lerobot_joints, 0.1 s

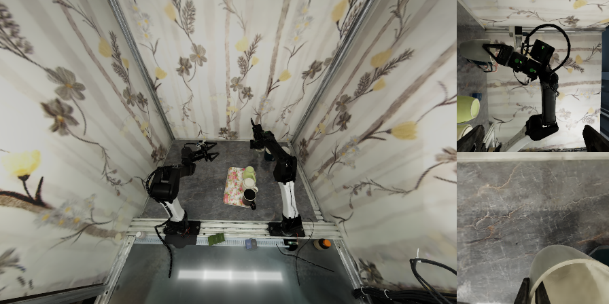R joints 17 135 132 -61 6 15, 545 -162 132, 43 3 -90, -1 -100 -3, 7. L joints -4 100 49 65 62 -104, 402 125 261, 38 -92 10, -2 10 99, 91. Camera -148 49 877, 65 0 -76, 1 -100 2
{"right_j1.pos": 16.5, "right_j2.pos": 135.2, "right_j3.pos": 132.1, "right_j4.pos": -60.8, "right_j5.pos": 5.5, "right_j6.pos": 15.5, "right_grip.pos": 7, "left_j1.pos": -3.8, "left_j2.pos": 100.3, "left_j3.pos": 48.8, "left_j4.pos": 65.4, "left_j5.pos": 61.5, "left_j6.pos": -104.2, "left_grip.pos": 99}

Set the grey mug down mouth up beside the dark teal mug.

{"right_j1.pos": 16.6, "right_j2.pos": 136.2, "right_j3.pos": 126.6, "right_j4.pos": -57.7, "right_j5.pos": 6.1, "right_j6.pos": 15.3, "right_grip.pos": 0, "left_j1.pos": -3.6, "left_j2.pos": 100.2, "left_j3.pos": 48.6, "left_j4.pos": 64.0, "left_j5.pos": 61.7, "left_j6.pos": -104.6, "left_grip.pos": 100}
